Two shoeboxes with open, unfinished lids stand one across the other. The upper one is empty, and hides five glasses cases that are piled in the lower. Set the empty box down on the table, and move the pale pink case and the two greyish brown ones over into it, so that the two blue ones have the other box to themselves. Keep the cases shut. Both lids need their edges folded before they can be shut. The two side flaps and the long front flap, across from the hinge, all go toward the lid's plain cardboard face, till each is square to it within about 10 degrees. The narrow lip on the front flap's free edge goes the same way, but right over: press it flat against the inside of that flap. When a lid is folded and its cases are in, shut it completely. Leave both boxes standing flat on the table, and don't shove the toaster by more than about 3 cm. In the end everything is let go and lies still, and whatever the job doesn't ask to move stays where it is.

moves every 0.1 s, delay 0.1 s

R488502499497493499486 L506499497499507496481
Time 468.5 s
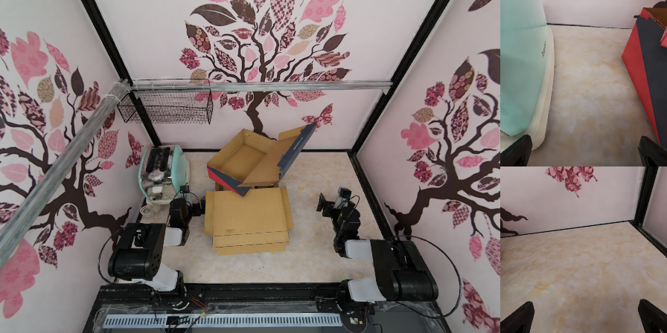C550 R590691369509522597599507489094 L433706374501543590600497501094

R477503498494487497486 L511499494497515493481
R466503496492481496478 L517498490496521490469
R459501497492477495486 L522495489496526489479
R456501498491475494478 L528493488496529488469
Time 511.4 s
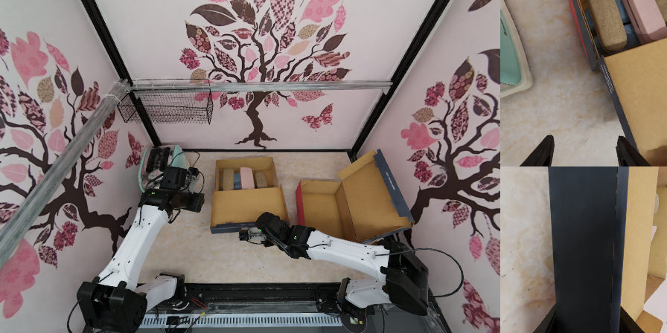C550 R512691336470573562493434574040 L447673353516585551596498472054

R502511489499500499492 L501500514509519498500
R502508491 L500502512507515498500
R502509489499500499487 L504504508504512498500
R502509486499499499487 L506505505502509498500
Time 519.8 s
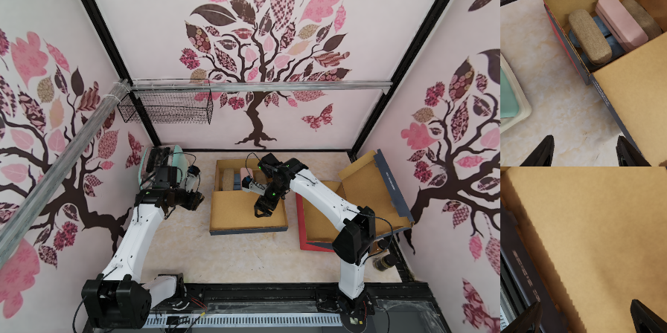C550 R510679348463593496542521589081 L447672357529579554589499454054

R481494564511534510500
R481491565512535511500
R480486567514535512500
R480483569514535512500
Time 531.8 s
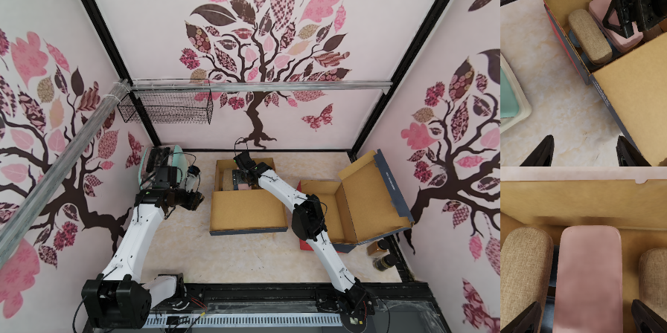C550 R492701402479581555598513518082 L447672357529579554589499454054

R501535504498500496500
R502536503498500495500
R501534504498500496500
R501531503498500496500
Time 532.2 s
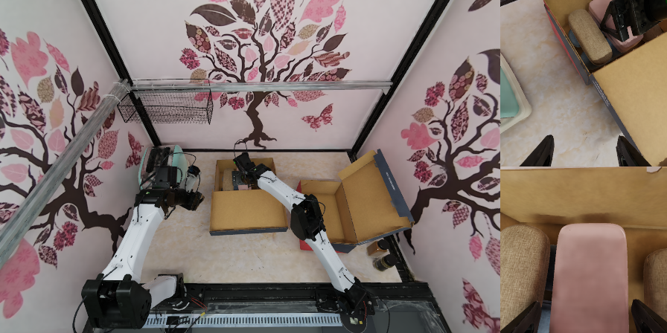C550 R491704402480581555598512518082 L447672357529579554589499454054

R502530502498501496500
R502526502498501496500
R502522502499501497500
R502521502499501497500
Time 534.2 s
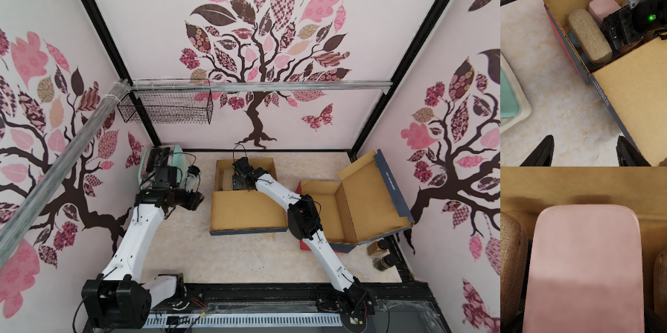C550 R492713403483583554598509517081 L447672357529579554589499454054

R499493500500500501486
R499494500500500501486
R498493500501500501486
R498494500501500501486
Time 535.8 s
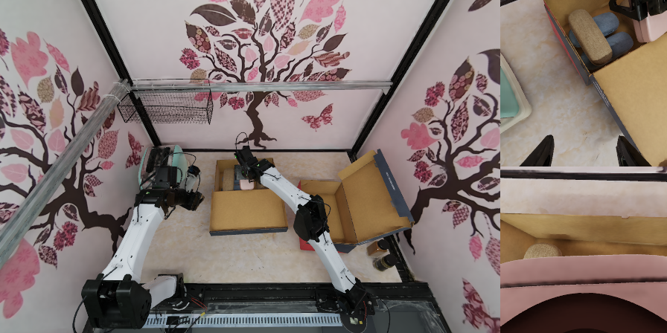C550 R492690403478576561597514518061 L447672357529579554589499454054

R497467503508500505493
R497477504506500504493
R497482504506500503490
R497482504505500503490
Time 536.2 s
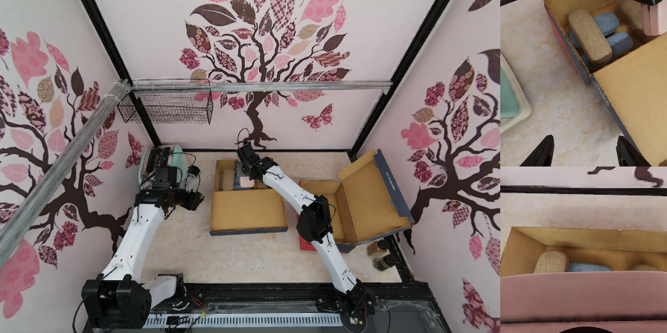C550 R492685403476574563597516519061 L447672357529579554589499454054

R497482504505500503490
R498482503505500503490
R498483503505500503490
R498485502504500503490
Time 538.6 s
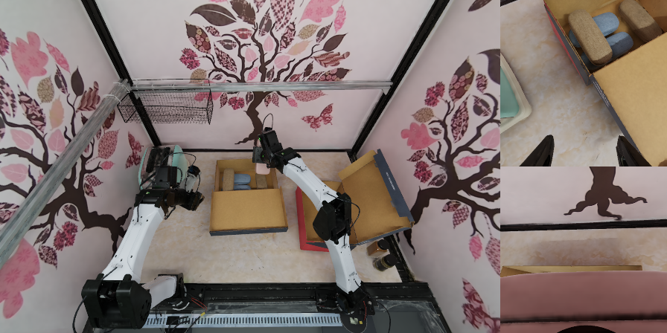C550 R513669411477566572597521512061 L447672357529579554589499454054

R539496486495499500490
R543497485495500499490
R544499483494501499490
R532499486495500499490
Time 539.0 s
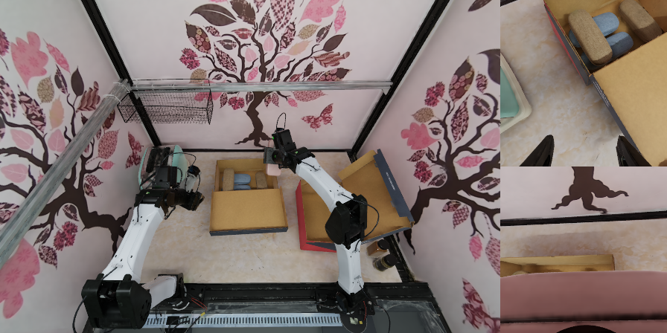C550 R527667407479569569597521509061 L447672357529579554589499454054

R531501485494499499490
R533504483493499499490
R539507479491500498490
R533505482492500498490
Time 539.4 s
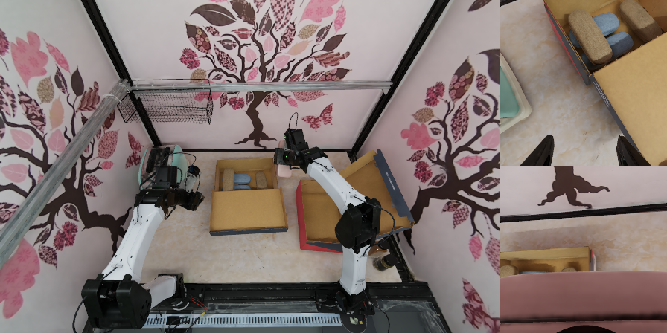C550 R536667404481572567598520507061 L447672357529579554589499454054

R534503482493500499490
R535504481492499499490
R539508477490500498490
R532506481492499499490
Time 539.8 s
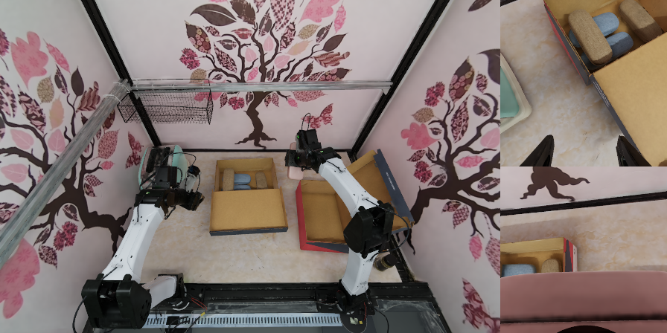C550 R548666400484576563598518503061 L447672357529579554589499454054

R531510478492500499490
R530513475491499499490
R534515472490499499490
R531519468491500499490
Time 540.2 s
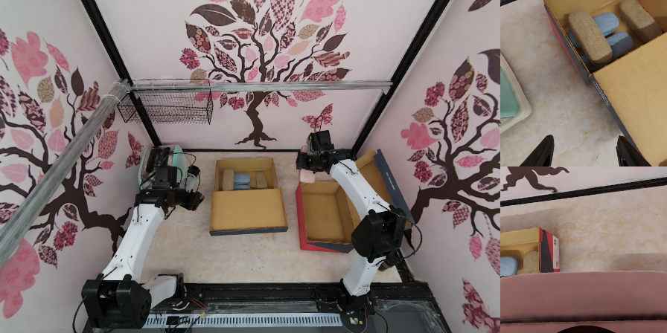C550 R561668394488580559599516499061 L447672357529579554589499454054

R528523464492501499490
R521527462492500500490
R516526465494500500490
R512526468496500501490
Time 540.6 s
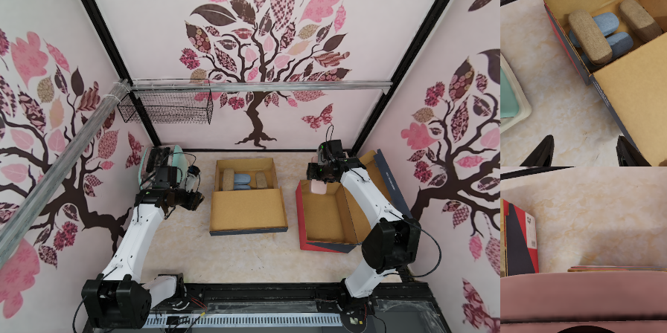C550 R569674384491585553599513495061 L447672357529579554589499454054

R512528468497501501490
R509521477
R504511489
R501503500
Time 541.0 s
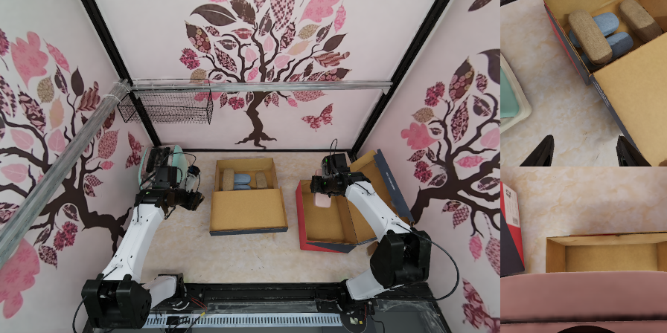C550 R573682374493587550599512493061 L447672357529579554589499454054

R499517502
R499534499
R500536497498499501490
R499539499
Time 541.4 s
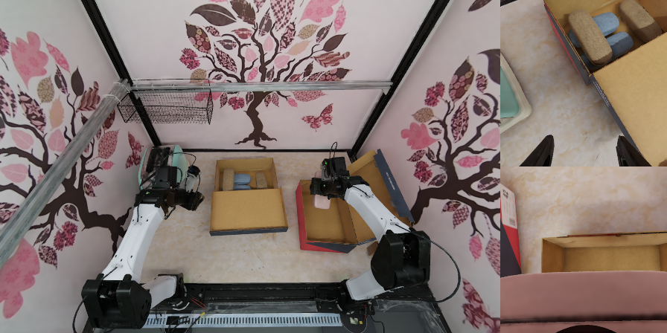C550 R573687374493586551599512493061 L447672357529579554589499454054

R499538504
R499535504
R499543502
R499544503
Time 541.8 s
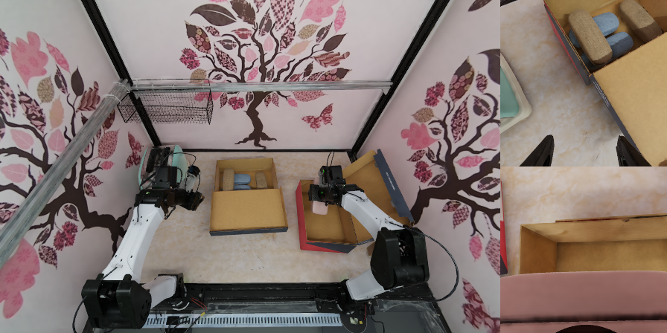C550 R573696373493585552599513493061 L447672357529579554589499454054

R499543502497499502490
R499541501497499502490
R499534502
R499531501
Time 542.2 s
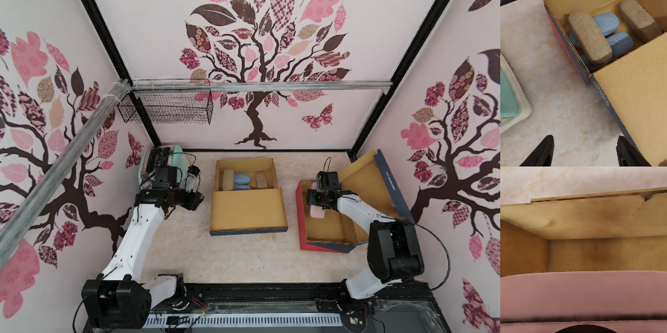C550 R573705374493585552599513493061 L447672357529579554589499454054

R499528499497499501490
R499526498497499501490
R500525497496499501490
R500526496496499501490
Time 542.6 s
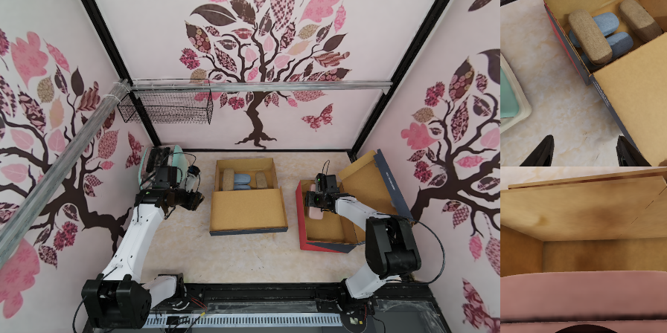C550 R573709375492584553599513493061 L447672357529579554589499454054

R500526495495499501490
R500527494495499501490
R500526494495499501490
R500523494495499501490
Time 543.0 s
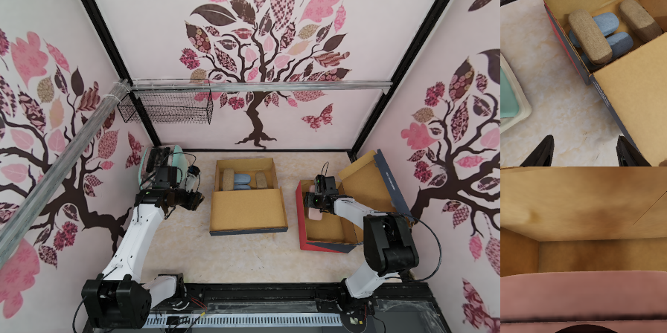C550 R573712375492584553599513494061 L447672357529579554589499454054

R500520494495499501490
R500518493495499501490
R500518493495499501490
R500518492495499501490
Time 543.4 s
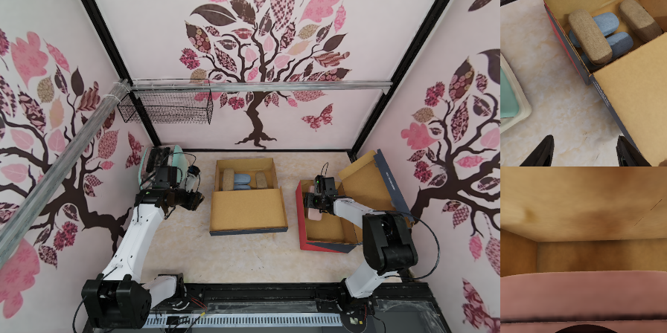C550 R573713375492584554599513494061 L447672357529579554589499454054

R500516493495499501490
R500510495496499501490
R500503498
hold
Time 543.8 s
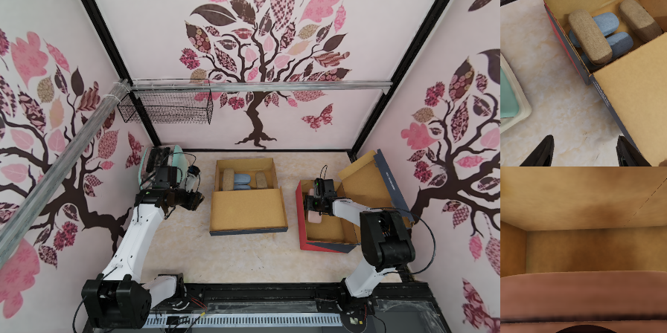C550 R573717374491586550599513494061 L447672357529579554589499454054

hold
hold
R500500499500500500514
hold
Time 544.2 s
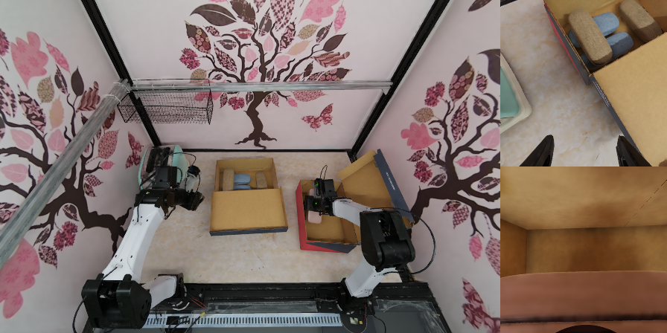C550 R573717373491586550599514494063 L447672357529579554589499454054

hold
R500500500500500500491
R500500500500500500490
R500500500500501500494
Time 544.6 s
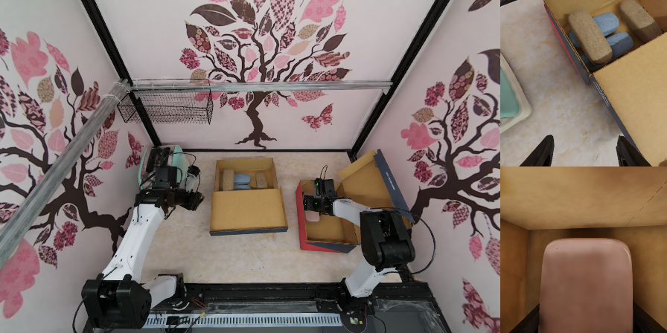C550 R573717373490586550599514495068 L447672357529579554589499454054

hold
hold
hold
R500500500500501500514
hold
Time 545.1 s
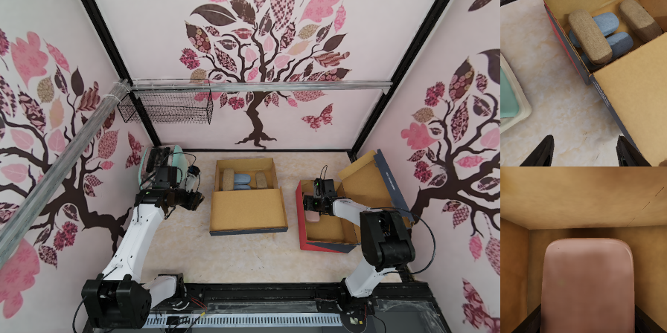C550 R573717373490586550599515495069 L447672357529579554589499454054

R501500500500501500496
R501501499499501500488
R501501499499500500494
hold
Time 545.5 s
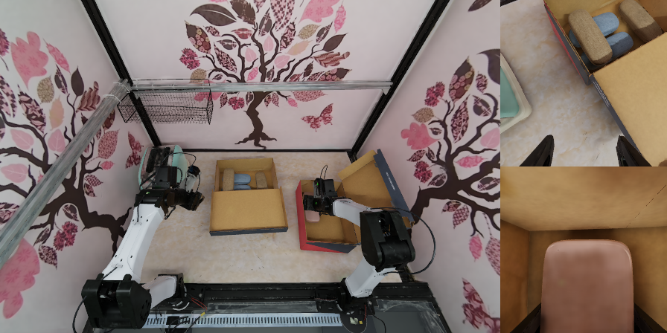C550 R573717374490586550599515494069 L447672357529579554589499454054

hold
hold
R500500499500500500511
R500500500500500500511
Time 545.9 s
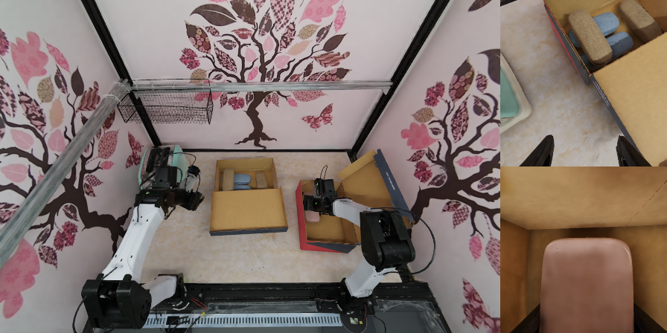C550 R573717373490586550599515494073 L447672357529579554589499454054

R500500500500500500506
hold
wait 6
R505486495
R510473491
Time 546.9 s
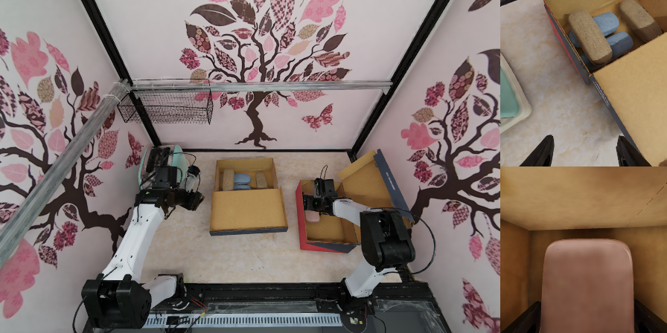C550 R573717373490586550599515494079 L447672357529579554589499454054

R513458489
R512445493
R506438497503498500500
R502438497
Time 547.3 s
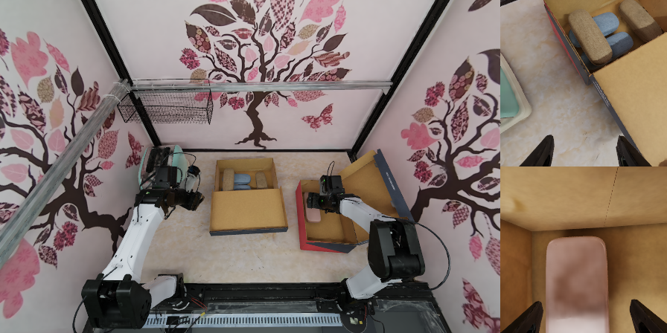C550 R577706371492586550599514492079 L447672357529579554589499454054

R498440495
R498442493498498500500
R485460499497497499500
R473477506497496498500
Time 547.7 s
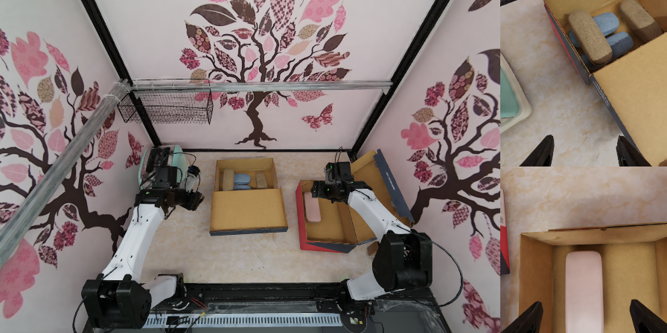C550 R578687373492585552599514492079 L447672357529579554589499454054

R465492511497496497500
R460502516496496497500
R462504519497498497500
R464499521499499497500
